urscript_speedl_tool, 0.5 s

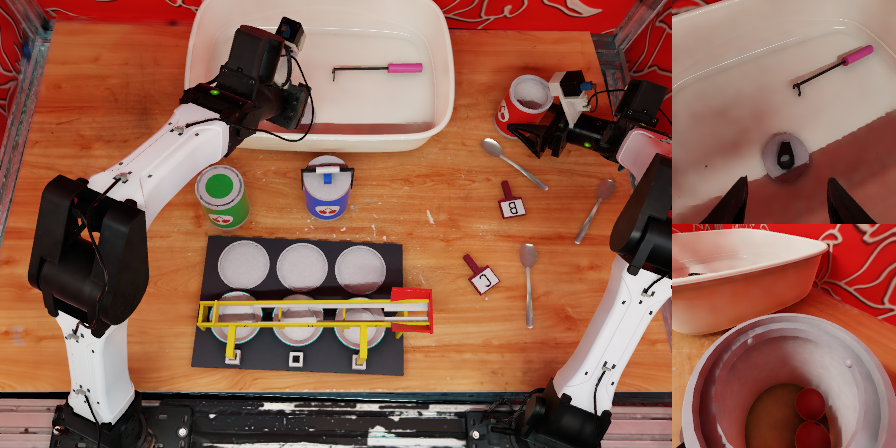R 369 821 556, -79 30 54, 57 1 82, 76. L -54 739 533, 29 70 65, 91 1 -42, 52. Camera 860, 3 93 37, 100 -3 0

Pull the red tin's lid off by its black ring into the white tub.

speedl(in_tool([0.000, 0.000, 0.000, 0.00, 0.01, -0.01]), a=5) # right
rq_move(0) # right
speedl(in_tool([0.000, 0.000, 0.000, 0.00, 0.00, 0.00]), a=5) # left
rq_move(104) # left
